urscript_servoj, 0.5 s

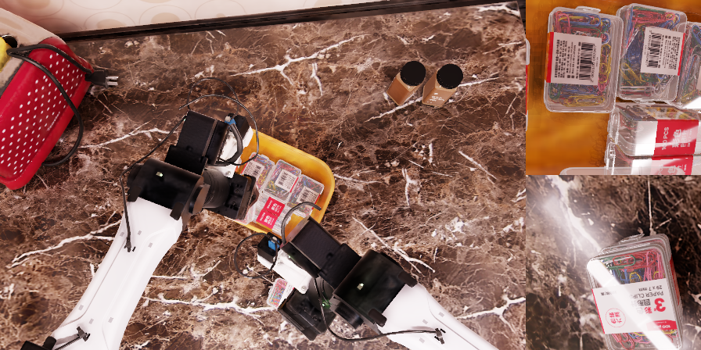R joints 48 97 72 -56 -18 0, 212 -37 115, -10 33 -94, 68 -66 -31, 65. L joints -28 121 102 -56 18 -3, 394 44 115, 9 -39 -92, -46 -83 31, 48. Camera 232 16 951, 22 -2 -98, -11 -99 -1
servoj([0.8370, 1.6939, 1.2542, -0.9742, -0.3085, -0.0069]) # right
rq_move(69) # right
servoj([-0.4932, 2.1077, 1.7859, -0.9746, 0.3067, -0.0594]) # left
rq_move(116) # left

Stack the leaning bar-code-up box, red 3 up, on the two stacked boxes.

servoj([0.6710, 1.4776, 1.0345, -0.7432, -0.6881, 0.1909]) # right
rq_move(65) # right
servoj([-0.4185, 1.8044, 1.3897, -0.6277, 0.6898, -0.3509]) # left
rq_move(149) # left
